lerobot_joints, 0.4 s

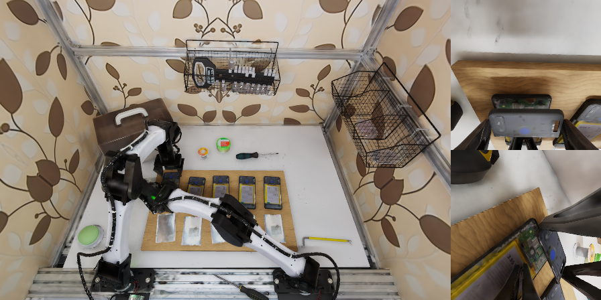R joints 66 153 132 -41 40 -13, 343 198 36, 73 7 -67, 64 -40 66, 3. L joints -14 133 114 -81 3 -16, 396 194 55, -19 -1 -98, 4 -100 0, 72. Camera -123 -33 894, 61 0 -79, 0 -100 1
{"right_j1.pos": 65.6, "right_j2.pos": 152.8, "right_j3.pos": 131.5, "right_j4.pos": -40.5, "right_j5.pos": 40.4, "right_j6.pos": -12.8, "right_grip.pos": 3, "left_j1.pos": -13.7, "left_j2.pos": 132.9, "left_j3.pos": 113.9, "left_j4.pos": -80.7, "left_j5.pos": 3.0, "left_j6.pos": -15.8, "left_grip.pos": 78}

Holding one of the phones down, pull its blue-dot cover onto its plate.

{"right_j1.pos": 65.5, "right_j2.pos": 154.2, "right_j3.pos": 130.9, "right_j4.pos": -43.3, "right_j5.pos": 37.5, "right_j6.pos": -12.8, "right_grip.pos": 3, "left_j1.pos": -13.5, "left_j2.pos": 132.9, "left_j3.pos": 113.3, "left_j4.pos": -81.2, "left_j5.pos": 3.0, "left_j6.pos": -14.8, "left_grip.pos": 33}
